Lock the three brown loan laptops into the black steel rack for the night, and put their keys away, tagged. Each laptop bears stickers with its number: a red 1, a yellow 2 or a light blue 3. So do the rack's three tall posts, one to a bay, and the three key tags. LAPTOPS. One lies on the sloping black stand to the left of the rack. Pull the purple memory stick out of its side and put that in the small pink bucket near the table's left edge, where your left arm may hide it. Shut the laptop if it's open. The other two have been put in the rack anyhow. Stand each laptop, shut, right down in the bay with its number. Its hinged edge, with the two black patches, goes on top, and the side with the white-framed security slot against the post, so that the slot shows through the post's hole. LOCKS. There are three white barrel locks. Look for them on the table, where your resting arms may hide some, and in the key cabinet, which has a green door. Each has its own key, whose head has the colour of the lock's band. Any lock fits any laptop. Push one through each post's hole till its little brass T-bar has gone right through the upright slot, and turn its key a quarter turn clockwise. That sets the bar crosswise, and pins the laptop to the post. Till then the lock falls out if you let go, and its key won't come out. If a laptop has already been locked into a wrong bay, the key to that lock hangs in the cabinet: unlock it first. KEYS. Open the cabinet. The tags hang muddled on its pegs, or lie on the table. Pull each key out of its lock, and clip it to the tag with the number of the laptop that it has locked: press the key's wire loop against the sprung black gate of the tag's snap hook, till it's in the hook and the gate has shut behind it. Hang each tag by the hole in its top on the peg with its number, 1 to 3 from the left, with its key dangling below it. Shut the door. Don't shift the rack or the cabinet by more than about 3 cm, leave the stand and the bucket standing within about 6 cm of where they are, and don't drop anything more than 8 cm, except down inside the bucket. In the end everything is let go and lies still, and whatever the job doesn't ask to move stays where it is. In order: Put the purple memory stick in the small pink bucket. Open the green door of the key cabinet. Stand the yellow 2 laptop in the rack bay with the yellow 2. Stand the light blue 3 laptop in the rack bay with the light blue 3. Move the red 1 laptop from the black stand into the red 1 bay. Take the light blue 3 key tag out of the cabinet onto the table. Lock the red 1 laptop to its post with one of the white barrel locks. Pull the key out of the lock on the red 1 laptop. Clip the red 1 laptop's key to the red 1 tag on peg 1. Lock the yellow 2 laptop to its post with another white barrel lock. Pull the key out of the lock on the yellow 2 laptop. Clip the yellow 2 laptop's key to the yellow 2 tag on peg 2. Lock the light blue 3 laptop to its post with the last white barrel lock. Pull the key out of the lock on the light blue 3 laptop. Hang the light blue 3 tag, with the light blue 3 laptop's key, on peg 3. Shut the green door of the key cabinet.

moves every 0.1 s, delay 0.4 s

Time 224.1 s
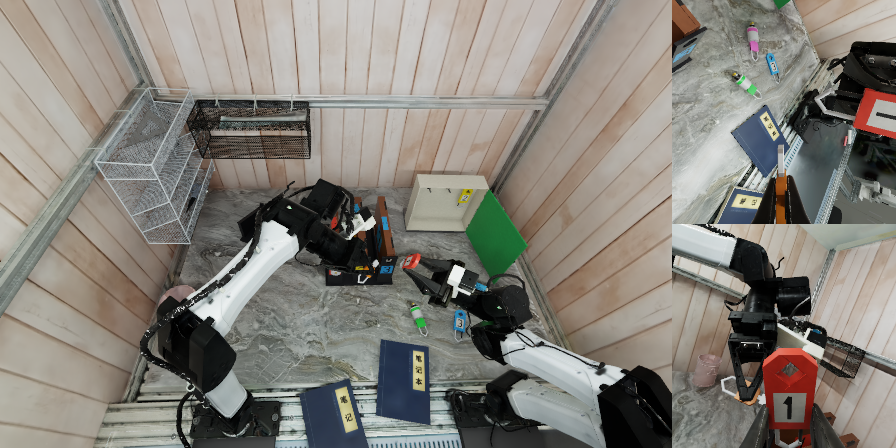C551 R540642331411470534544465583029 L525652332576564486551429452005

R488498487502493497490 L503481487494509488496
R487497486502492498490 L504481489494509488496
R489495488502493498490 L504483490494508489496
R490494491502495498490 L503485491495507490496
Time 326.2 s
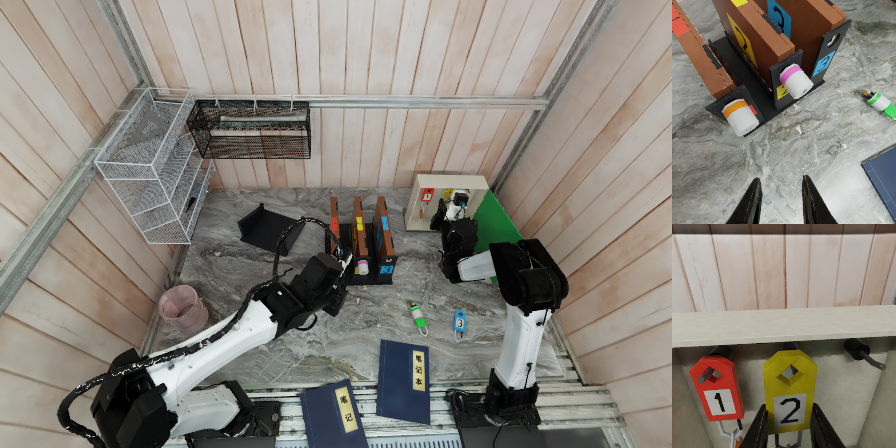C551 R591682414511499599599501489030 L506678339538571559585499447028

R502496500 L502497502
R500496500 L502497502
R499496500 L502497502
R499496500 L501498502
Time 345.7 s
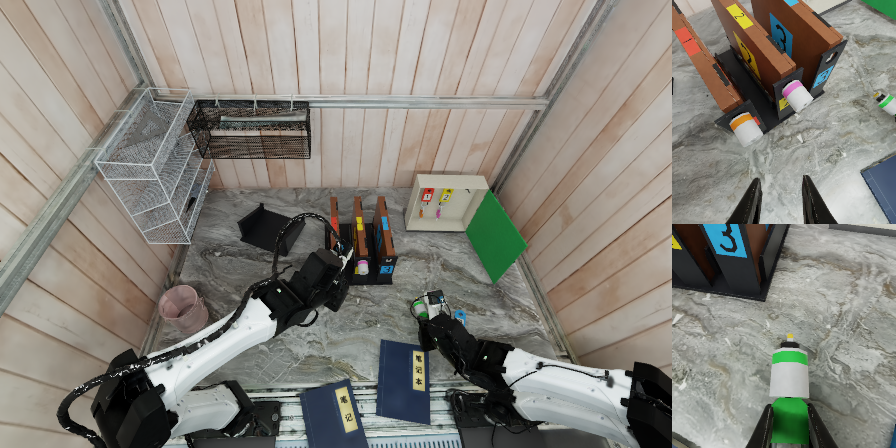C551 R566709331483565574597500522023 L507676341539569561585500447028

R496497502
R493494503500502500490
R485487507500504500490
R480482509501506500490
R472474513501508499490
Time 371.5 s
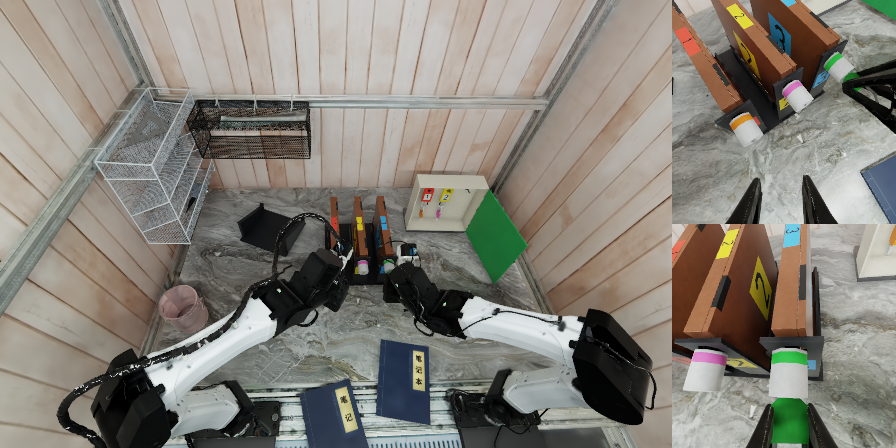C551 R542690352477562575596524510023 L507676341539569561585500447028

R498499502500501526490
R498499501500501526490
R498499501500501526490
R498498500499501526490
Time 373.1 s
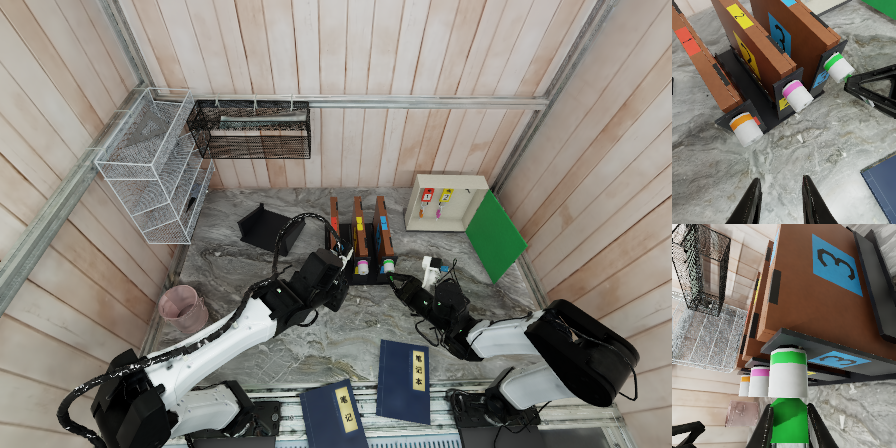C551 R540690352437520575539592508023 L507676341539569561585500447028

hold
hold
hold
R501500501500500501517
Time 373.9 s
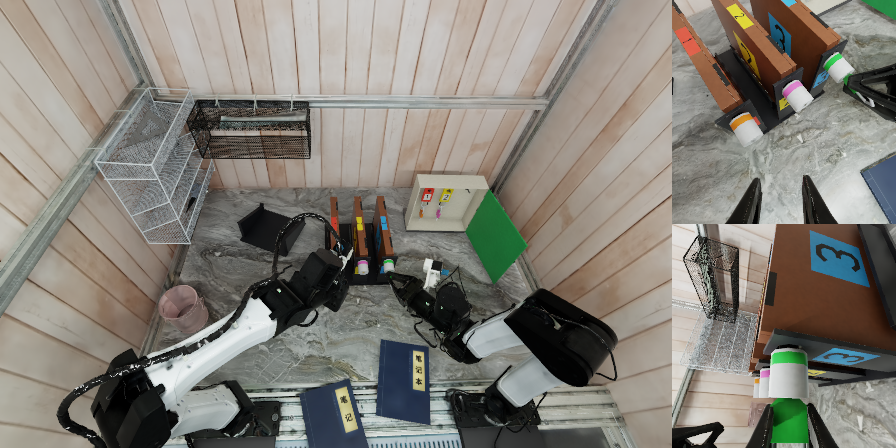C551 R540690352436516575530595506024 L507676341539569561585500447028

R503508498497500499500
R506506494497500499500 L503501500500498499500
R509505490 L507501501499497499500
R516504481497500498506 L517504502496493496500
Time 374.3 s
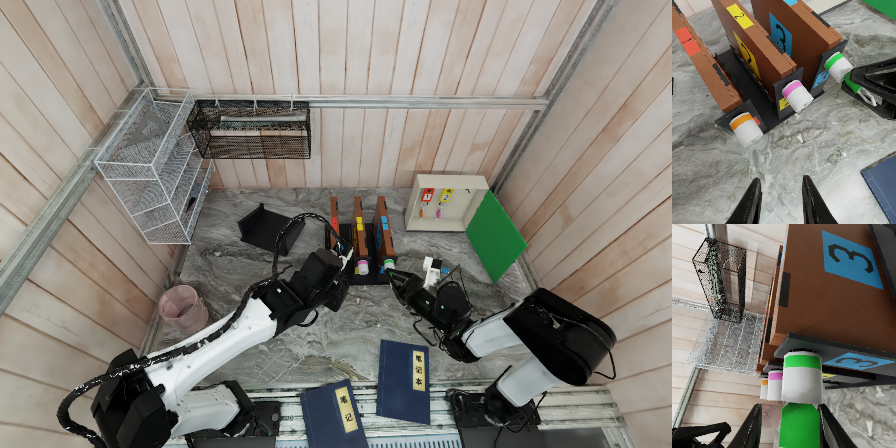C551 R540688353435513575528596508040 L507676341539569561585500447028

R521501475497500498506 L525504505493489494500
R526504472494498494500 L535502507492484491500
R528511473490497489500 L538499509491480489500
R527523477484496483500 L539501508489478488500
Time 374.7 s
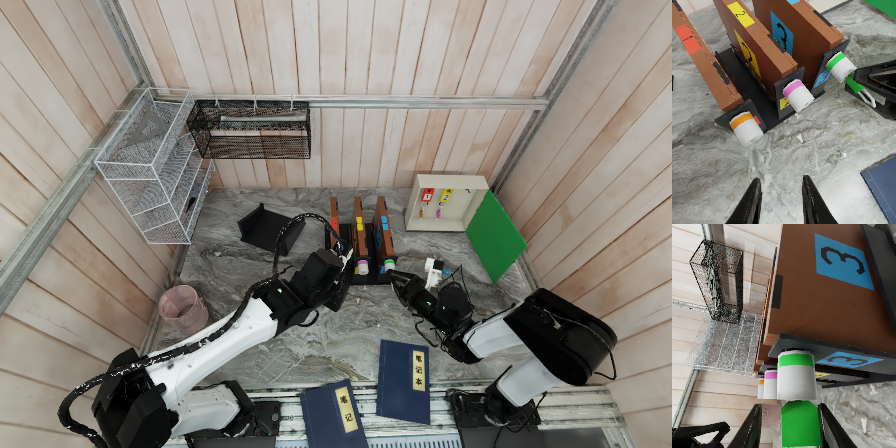C551 R542688351436513575528596507043 L508677340537571560586499449028

R523538479478494478500 L538504508488476487500
R522554480471493473500 L536506507487475488500
R521554481469491471500 L535507505487476489500
R521548478470491472500 L531507504488477490500
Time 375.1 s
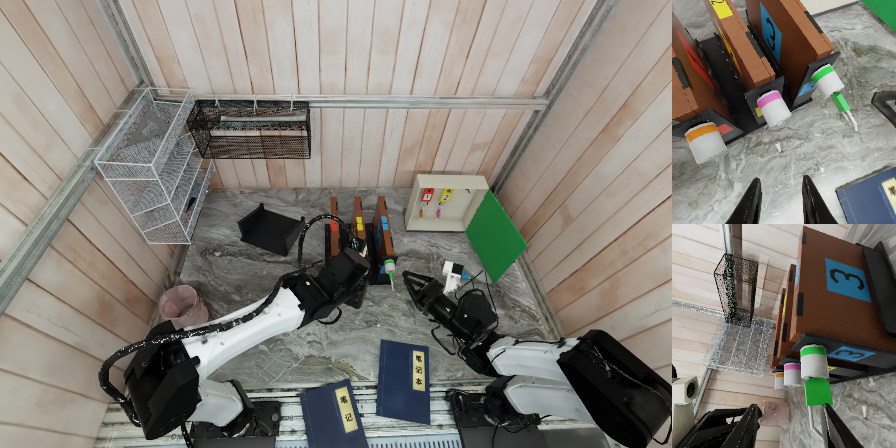C551 R552679346437509577527596511045 L521679343536573558591487461028

R522544475471490474500 L528507504488479491500
R523541472472490475500 L518506502491483494500
R525538471472490475500 L511505501493487497500
R525535471472489475500 L502504498495491499500
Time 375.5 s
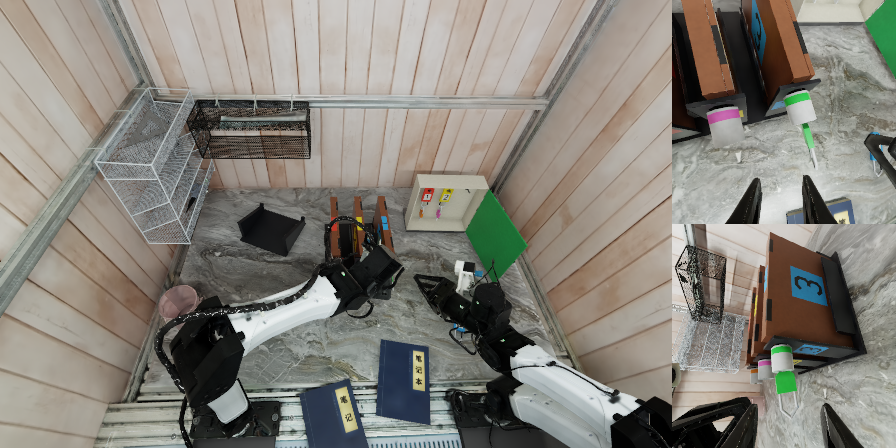C551 R560686345441536572546588494045 L535681345533576556594472483028

R525533470472489476500 L499503498497494501500
R526531469473490477500 L497503498499497502500
R526528467475491478500 L497503499499498502500
R528526468475491477500 L498502499
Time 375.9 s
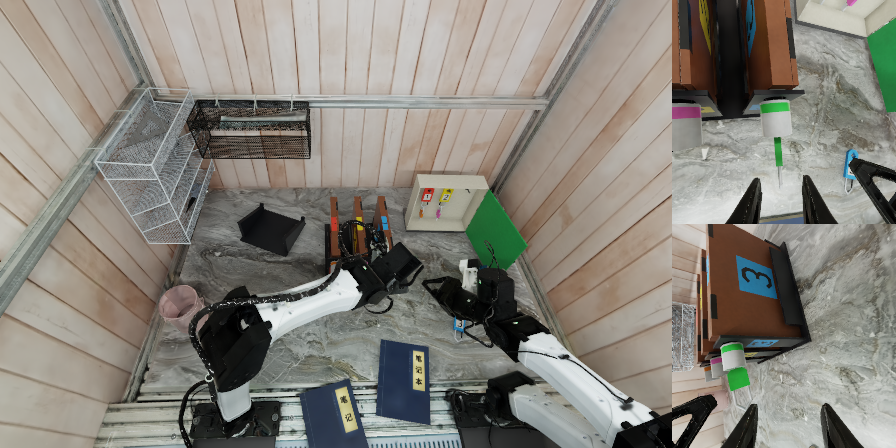C551 R568692343450562560565573479045 L541682346532578554593464498028

R530525469475492477500 L498502499
R531523470475493477500 L498502499
R532521468475493477500
R531518468476493478500
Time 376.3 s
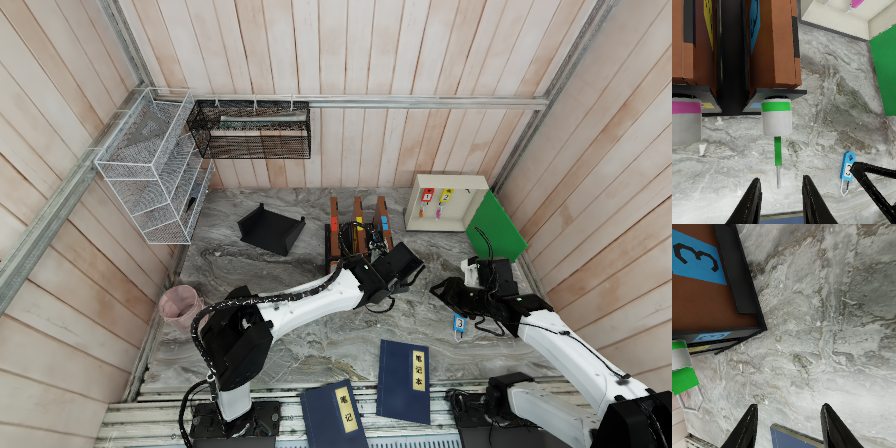C551 R575697340461581543579554471045 L540682346531578554593463500028

R529516469477494480500
R526514470479494482500
R519510471482495487500
R517507473484496489500
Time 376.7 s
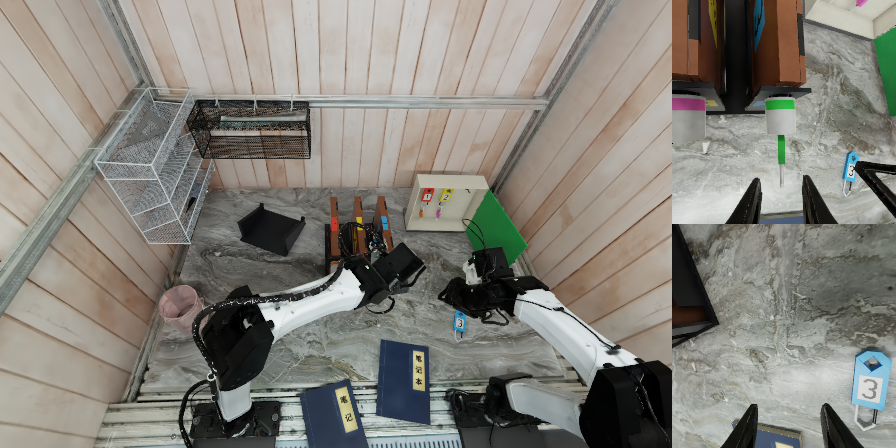C551 R583702338477593527589532467045 L540683346529579554594465501028

R515506474485497490500
R515506475485497490500
R515506474484497490500
R512504475486497492500
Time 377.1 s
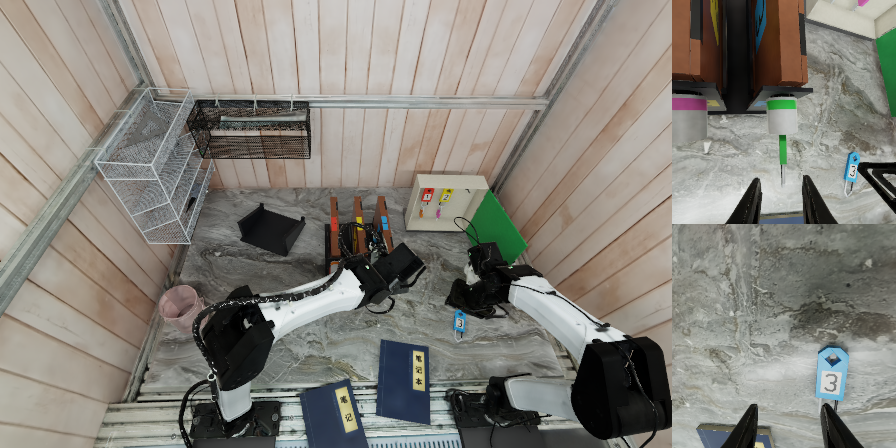C551 R588705336487598517593518467045 L540683346529579554594465501028

R512503475486497492500
R512503475486497492500
R511503476487497493500
R509502476488498494500
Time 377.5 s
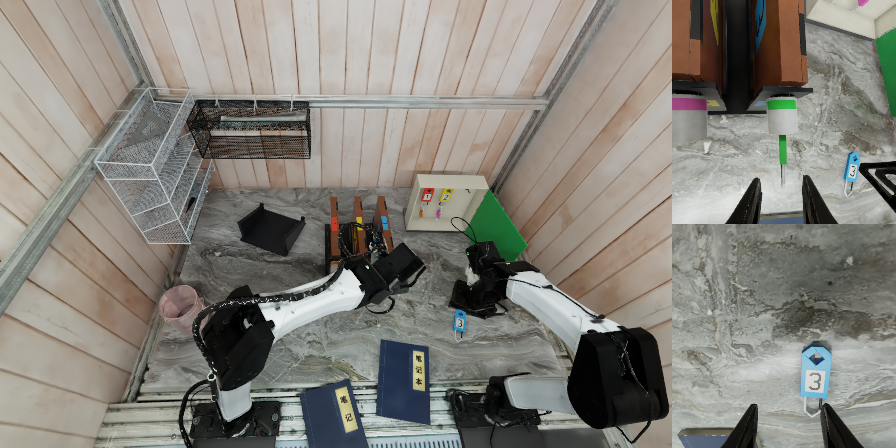C551 R591706335494599512594510468045 L540683346529579554594465501028

R507501477489498496500
R506501477489498496500
R505500477489498497500
R505500477489498497500
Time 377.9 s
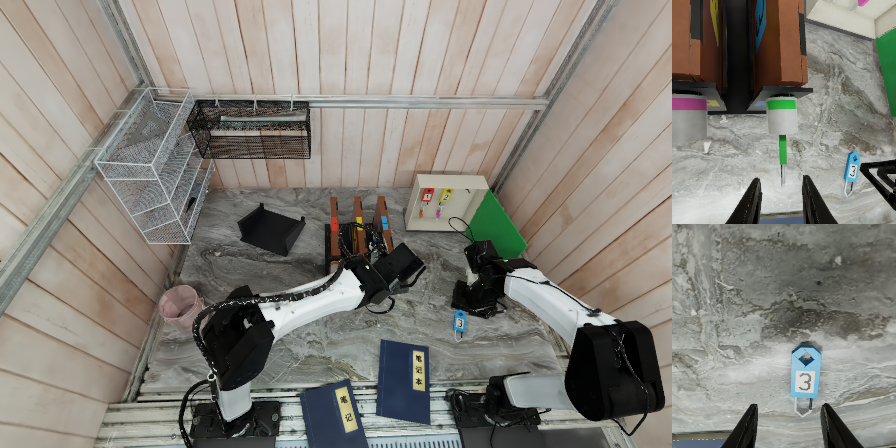C551 R592707335498600509595505468045 L540683346529579554594465501028

R504501479490499497500
R504501482491499498500
R503501485493499498500
R501500489495499499500
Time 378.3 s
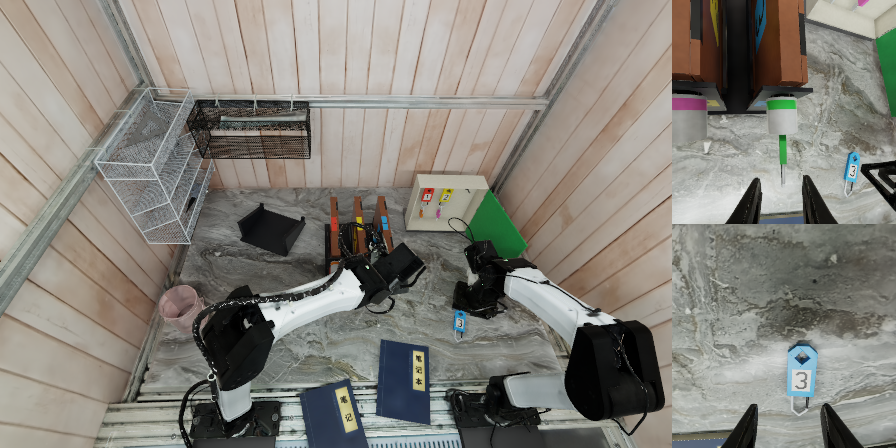C551 R593707334499600507595503469045 L540683346529579554594465501028

R500500493
R500500497
hold
hold
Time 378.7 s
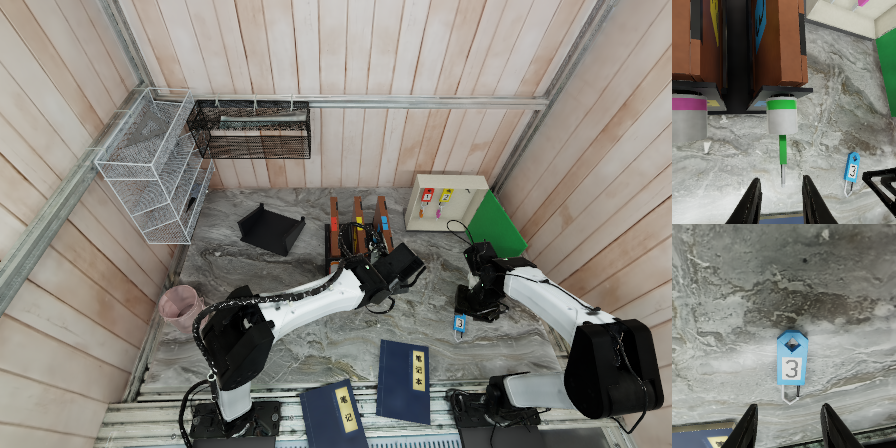C551 R594707330501600501595499470045 L540683346529579554594465501028

hold
L502503503500500501500
L503507505499500502500
L505512508498500503500
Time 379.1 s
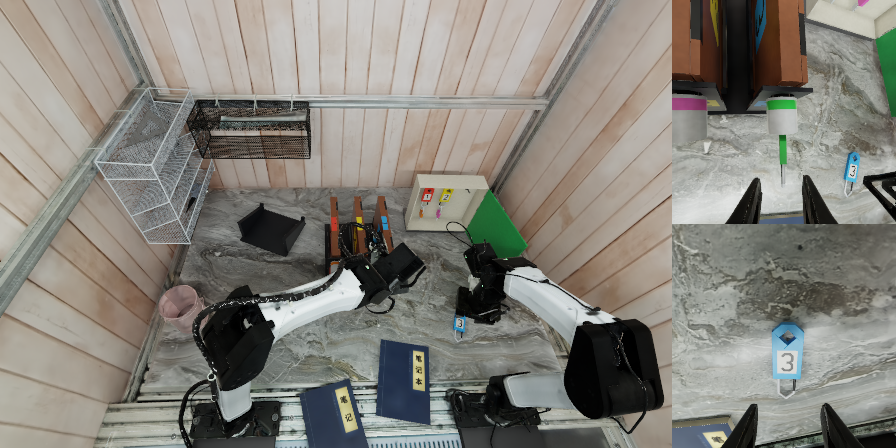C551 R594707329501600499595498470045 L540683346529579554594465501028

L503515510497499504500
L502515509496500505500
L500512506497500504500
L497510506497500503500
L496509505497500503500
L497509506497500502500
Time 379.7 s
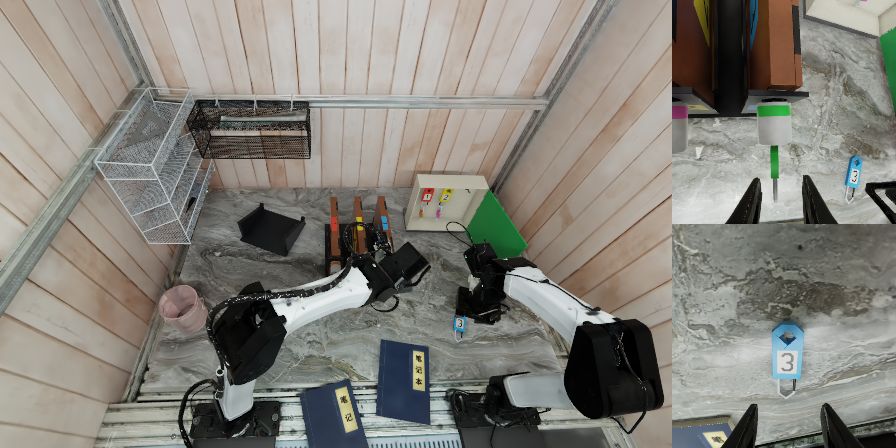C551 R594707329501600499595498470045 L543687348527581553594467502028

L498510505497500502500
L498509503498501502500
L498508503
L499506503
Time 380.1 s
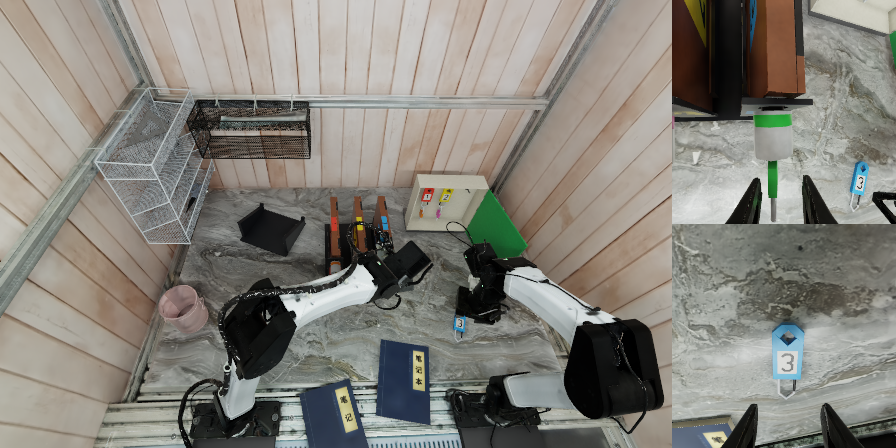C551 R594707329501600499595499470045 L544689350525581552595469503028

L499505503
L499504503
L499502503
L499502503
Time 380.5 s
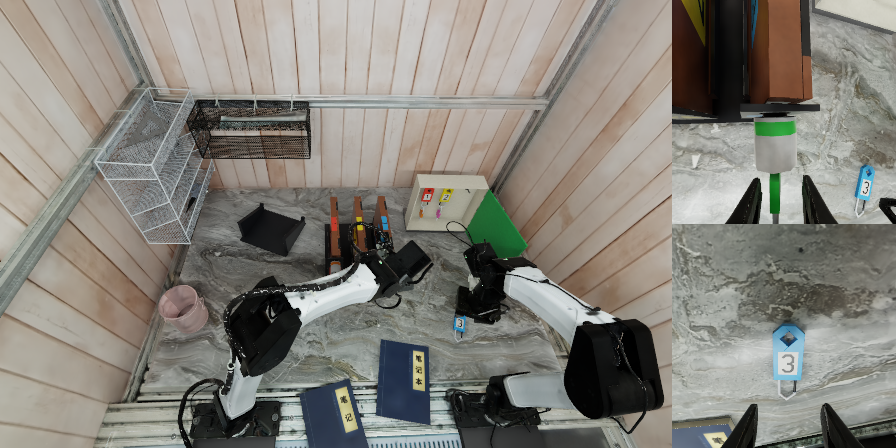C551 R594707329501600500595499470045 L544691351524582552595470503028

L499501502
L500501502
hold
hold
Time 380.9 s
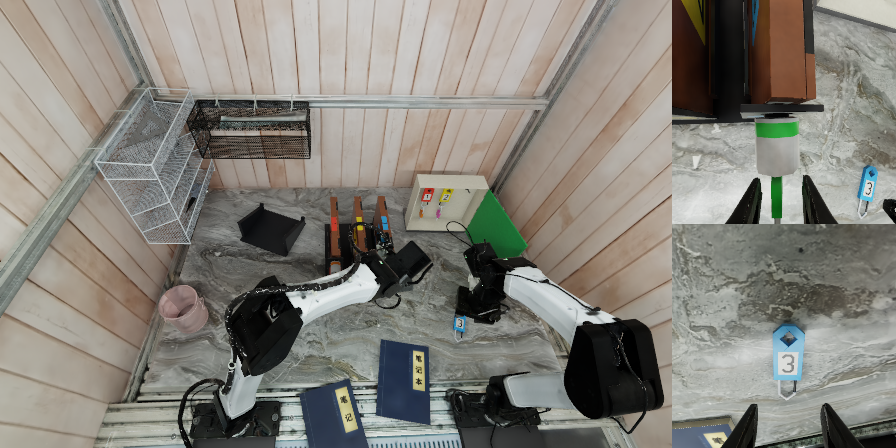C551 R594707329501600500595499470045 L543691351523583551596471503028

L501500500499500500472
L500499500500500500472
L500500500500500500489
hold
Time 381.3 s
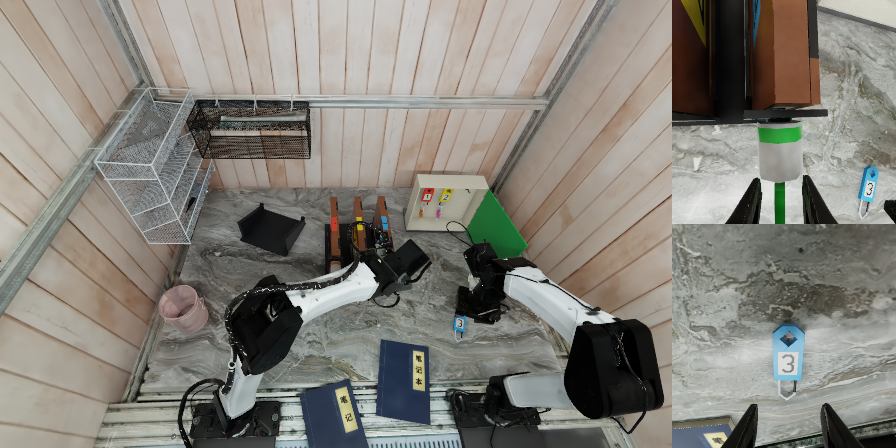C551 R594707329501600500595499470045 L543692351524583551596471503028

hold
hold
hold
hold
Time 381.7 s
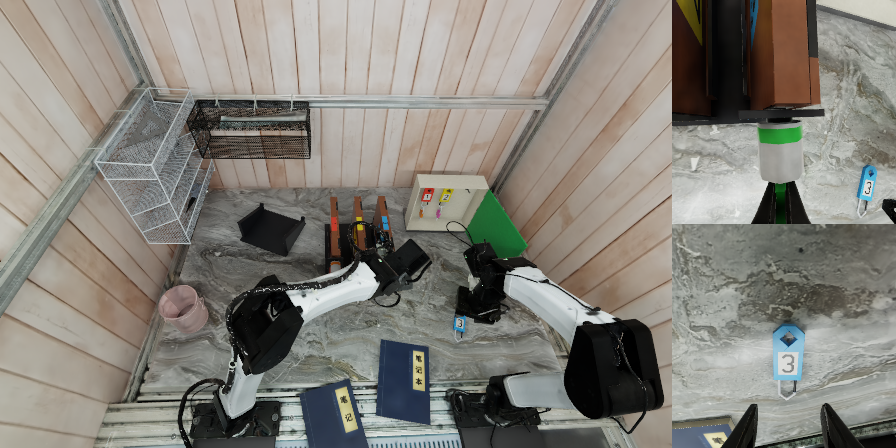C551 R594707329501600500595499470045 L544692351524583550596470503005

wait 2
L499500500498499504496
L498500500496499508496
L498500499494499514496
L497500499493499518496
L495501499495498521496
L494502499497498523496
L493502500500498525496
L491502501501498527496
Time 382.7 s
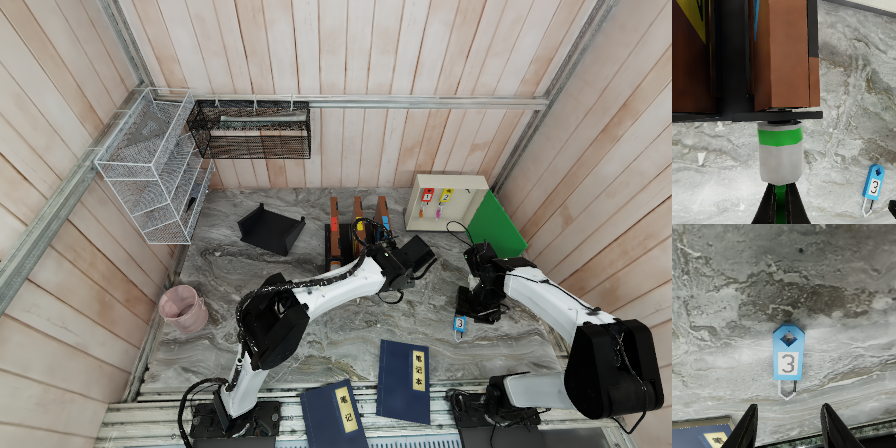C551 R594707329501600500595499470045 L544692351515588544598481504005

L492503501502498523496
L492503501502499518496
L493502501503499511496
L493502501502499507496
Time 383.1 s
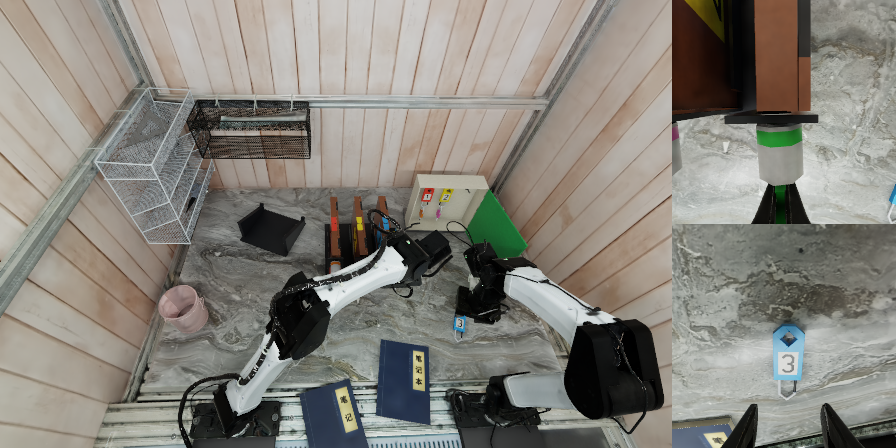C551 R594707329501600500595499470045 L543691351494592540600504506005

L495503501503499502496
L495503501503499499496
L497502498503500494496
L499501495501500490496
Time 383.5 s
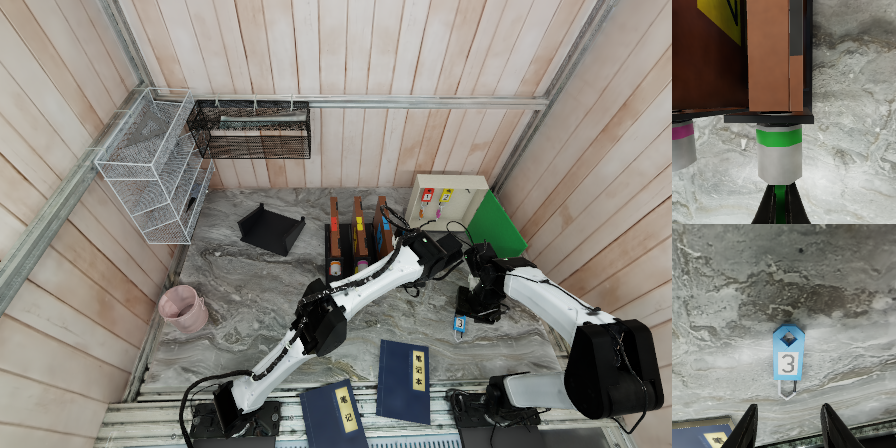C551 R594707329501600500595499470045 L543691351484590540599515506005

L501501492500500492496
L503501490498500494496
L502501488497500497496
L500501485497500498496
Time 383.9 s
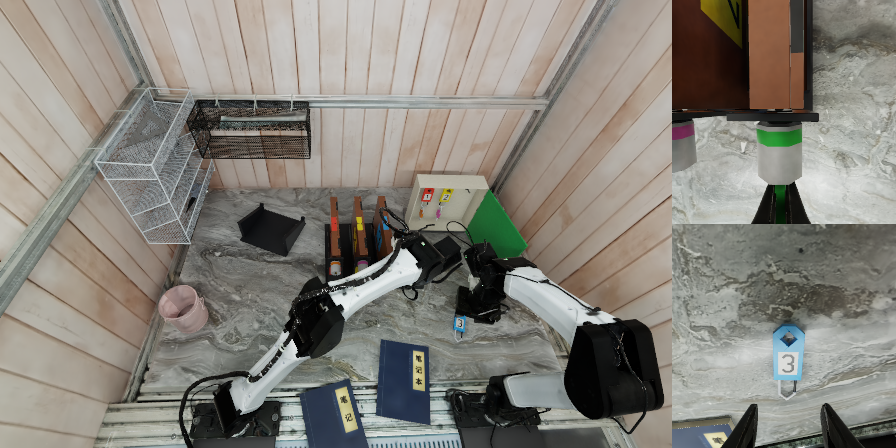C551 R594707329501600500595499470045 L542692351487589544599511506006

L499501483497500498496
L498501483497500499496
L499501480496500499496
L499501477496500500496
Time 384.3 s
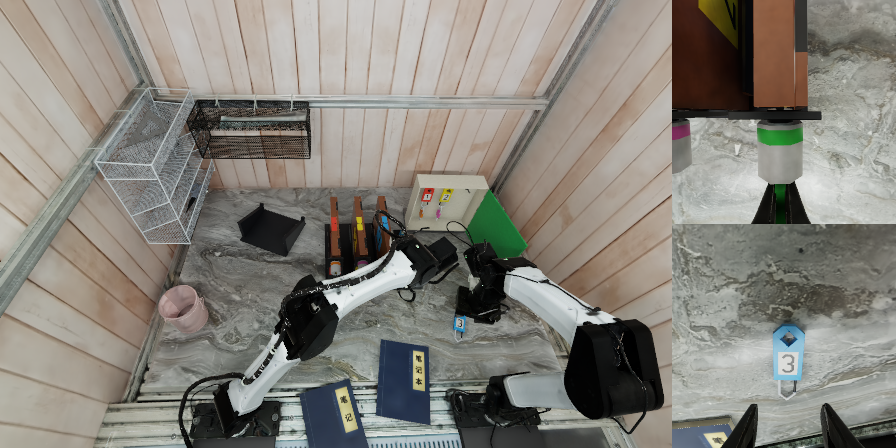C551 R594707329501600500595499470045 L542692351491589545600507506005

L499501476495500500496
L498501475495500500496
L498500475495500500496
L496500478495500500496
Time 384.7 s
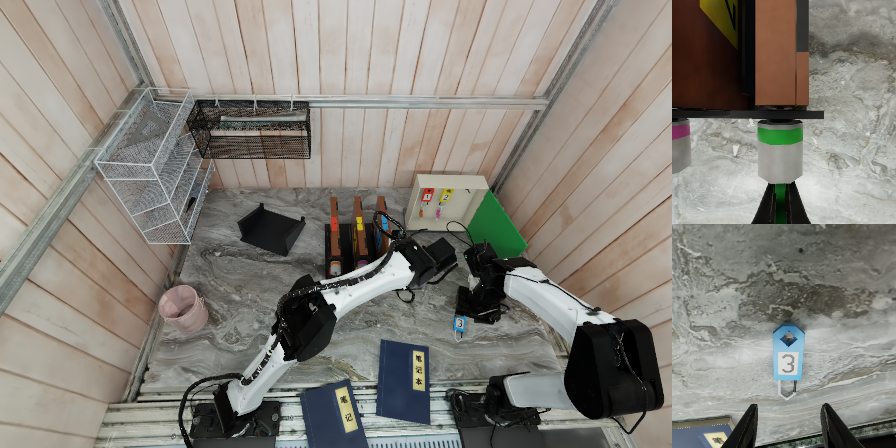C551 R594707329501600500595499470045 L542692351492588546600505507005

L497500482495500500496
L497500484496500501496
L497499485496500500496
L497499485496500500496
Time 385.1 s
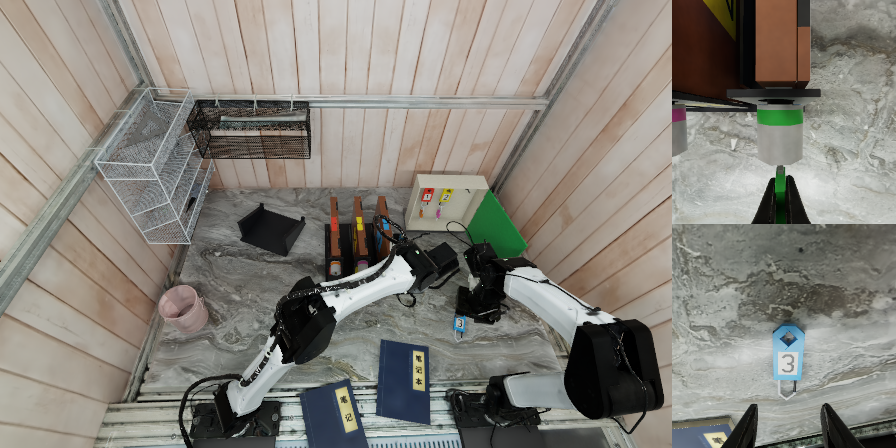C551 R594707329501600500595499470045 L543692348492589545600505507005

L497499485496501501496
L497499486496501501496
L497497492
L494495499
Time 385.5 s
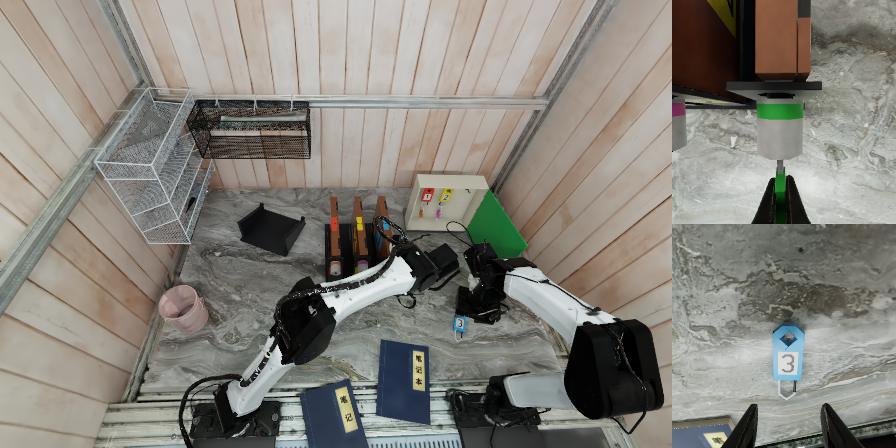C551 R594707329501600500595499470046 L543692347492589545600505507005

L494494503
L496495503
L498497503
L498500503
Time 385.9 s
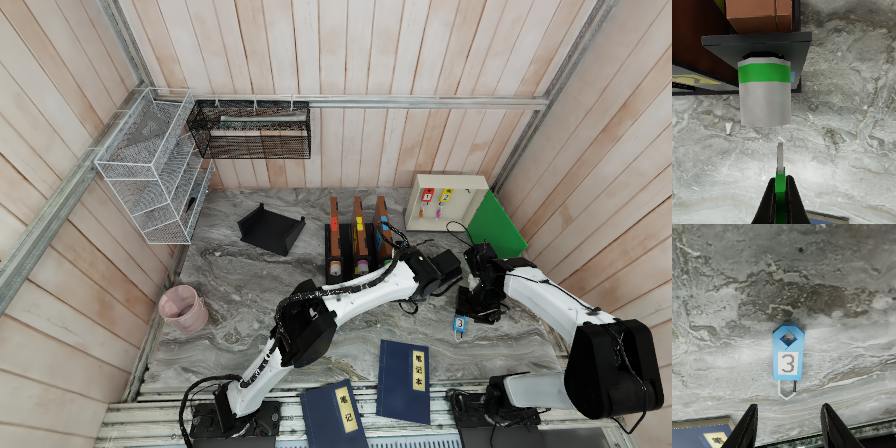C551 R594707329501600500595499470046 L544694343493591541600505505005

L499501503
L499501503
L499501503
L499501503
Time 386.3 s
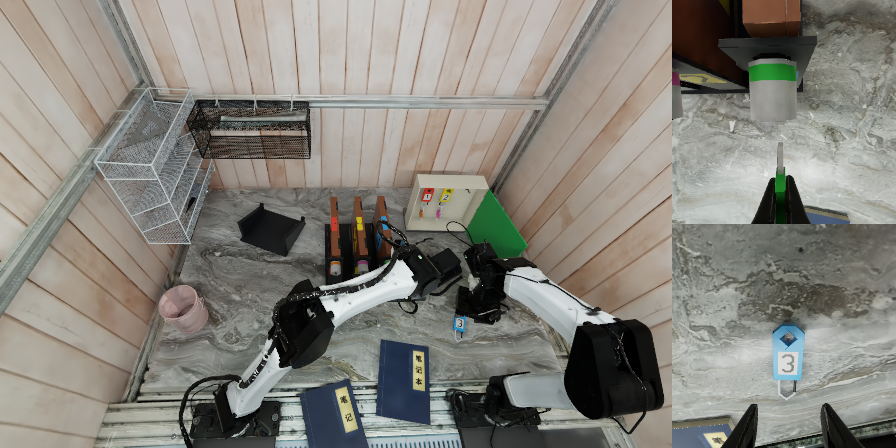C551 R594707329501600500595499470046 L543692343494591541600505505005

L499501503
L499501503
L500501502
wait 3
R500503500
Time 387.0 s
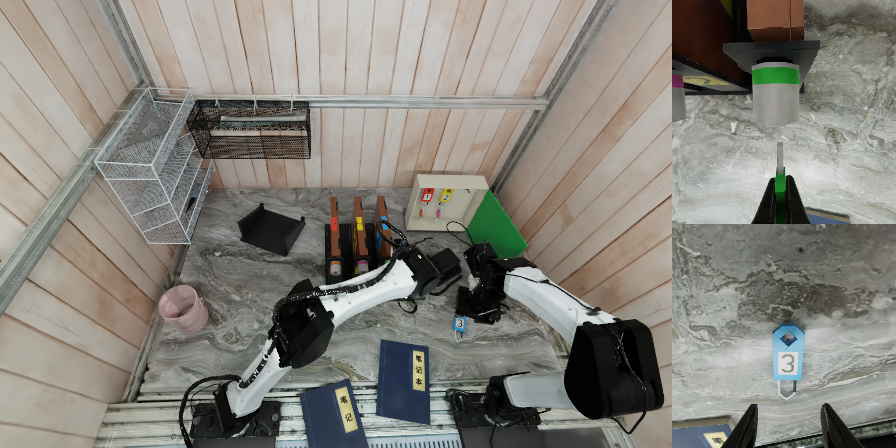C551 R594707329501600500595499470046 L543692343493590542600505505005

R499507500
R499515499
R499522500
R499527501501501500500
R498528504
R498524506
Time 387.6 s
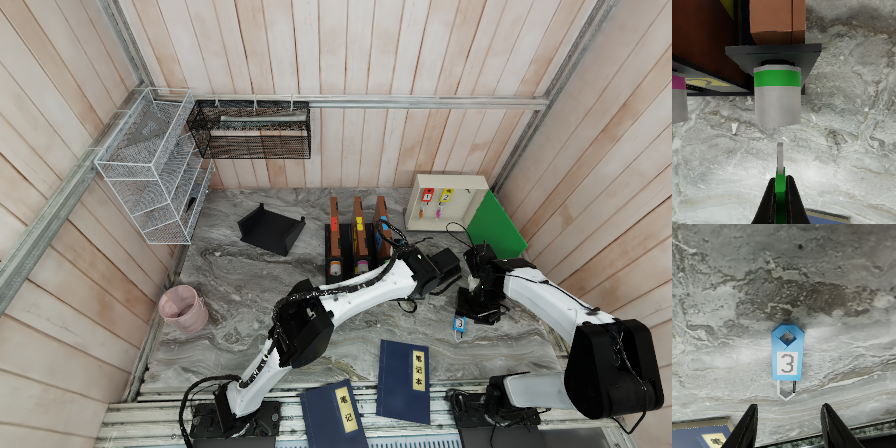C551 R594708328501600499595499470046 L543692343493590542600505506005

R498520508
R498515508
R498512506
R498508505
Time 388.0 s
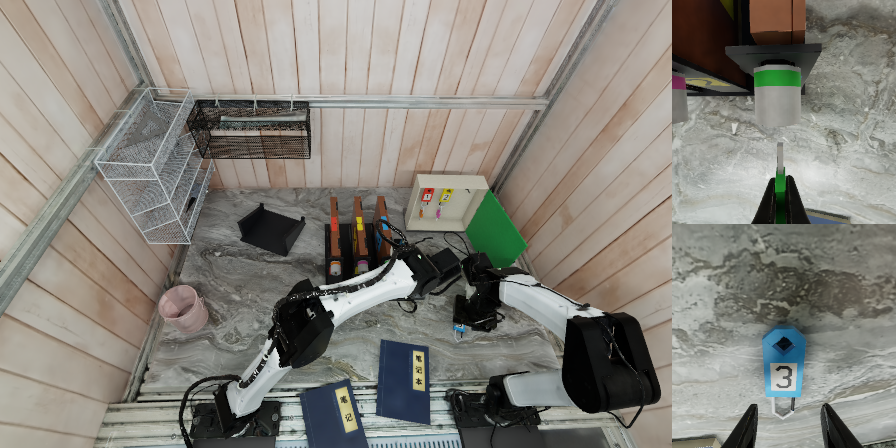C551 R594716327501600498595498470046 L543692343493590542600505506005

R499505503
R499504502
R499504501
R499504500
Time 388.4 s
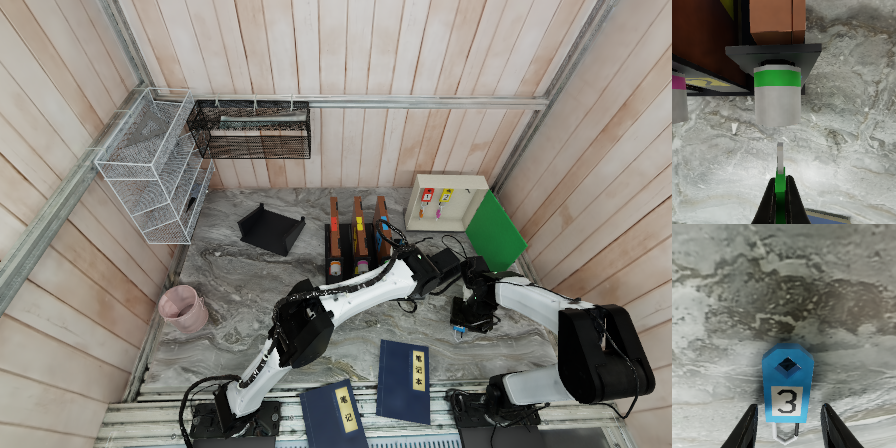C551 R594719328501600500595499470046 L543692343493590542600505506005

R499503500
hold
hold
R500500500499501500460
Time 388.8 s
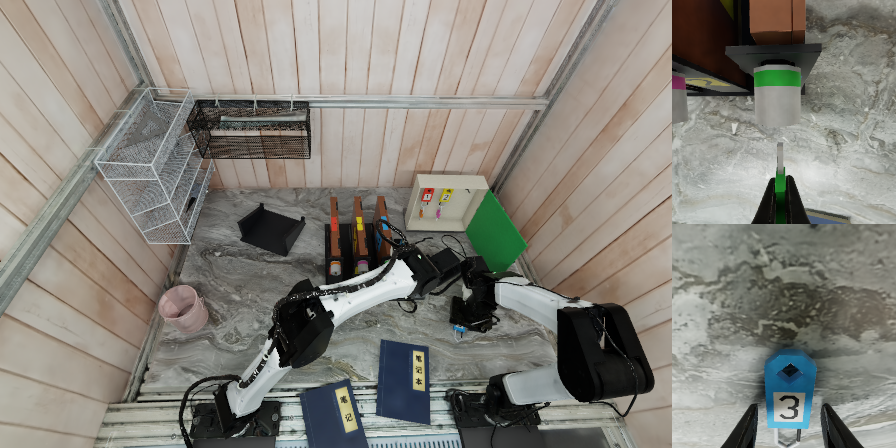C551 R594720329501600501595499470046 L543692343493590542600505506005

R500500500499501500460
R500500500500501500471
R500500500500500500471
R500500500500500500471
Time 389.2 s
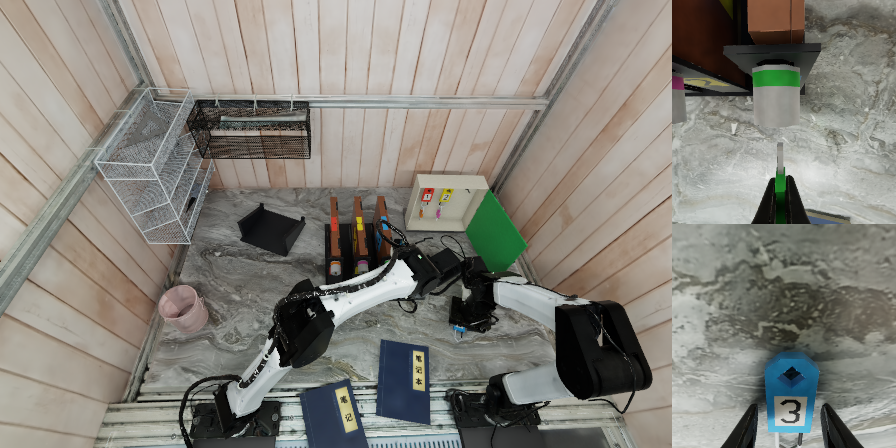C551 R594720329501600500595499469029 L543692343493590542600505506005

R500497500
R500495500
R500488500
R500481500
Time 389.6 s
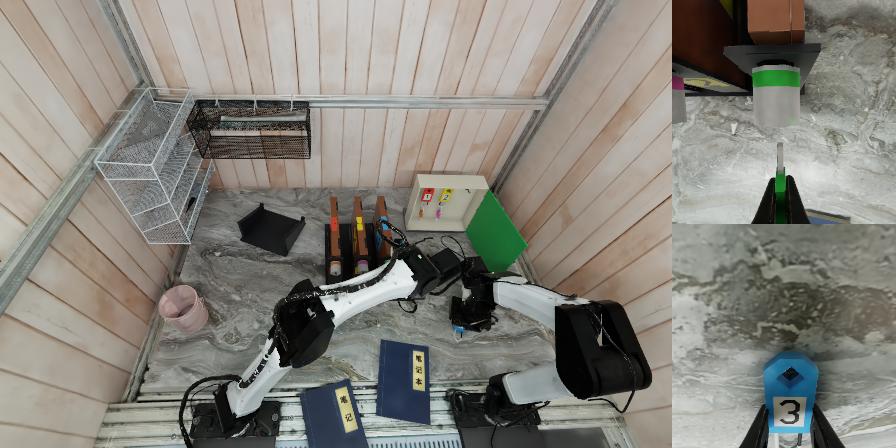C551 R594721329501600500595499469029 L543692343493590542600505506005

R500473501
R500468503
R500472502
R500479499
R500487497
R500490499
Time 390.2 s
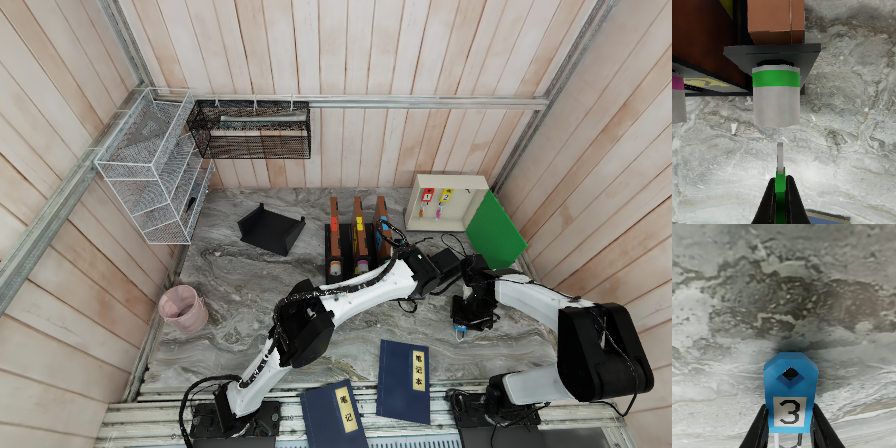C551 R594716329501600499595499468029 L543692343493590542600505506005

R500490502
R500490504
R499491504
R499491505
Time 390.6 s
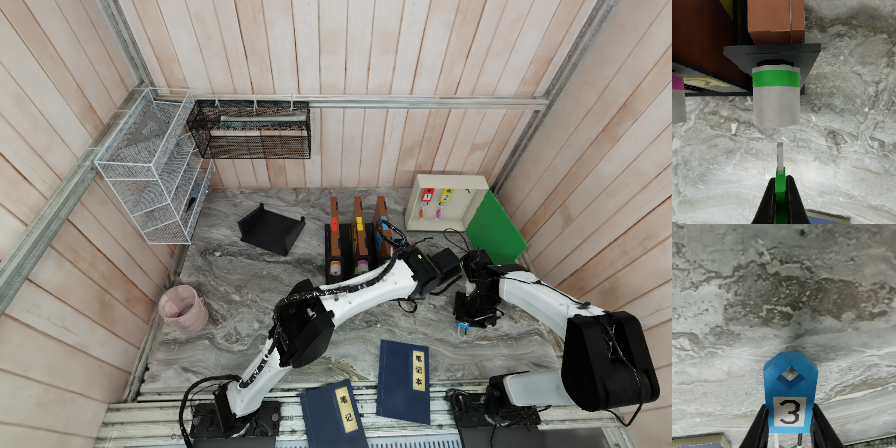C551 R594713328501600498595498469029 L543692343493590542600505506005

R499492504
R500495503
hold
hold
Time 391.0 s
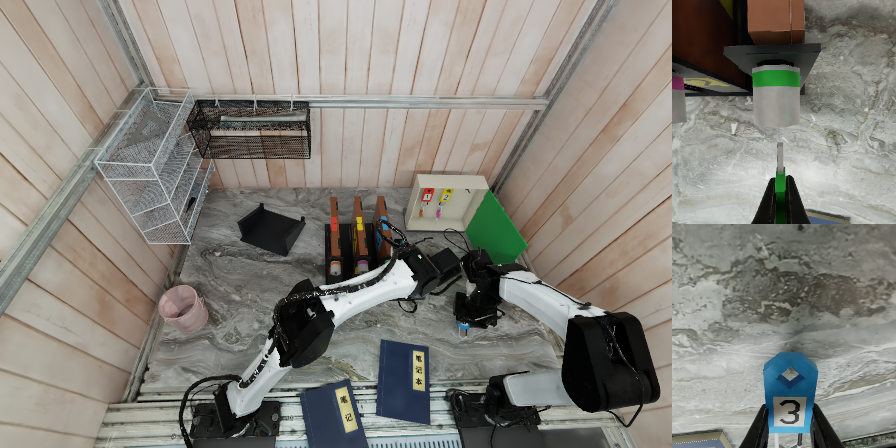C551 R594712328501600498595498469029 L543692343493590542600505506005

hold
hold
hold
R498498500501499501490 L501495501500501498496
